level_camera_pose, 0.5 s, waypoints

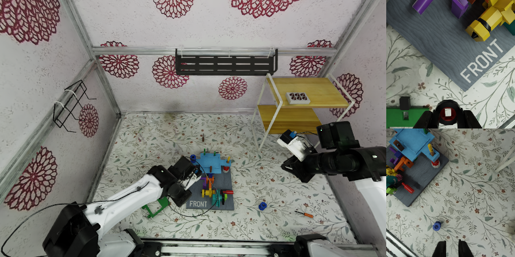R 310 547 296, -31 86 41, 79 0 61, 15. L -50 735 267, 19 97 15, 65 -1 -76, 29. Camera 833, -1 76 65, 100 1 0
R578637324469586541579500561015 L487684317519597515565499424029

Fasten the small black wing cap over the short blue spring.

R578637324468586541579500561015 L495666346527596498509495401000
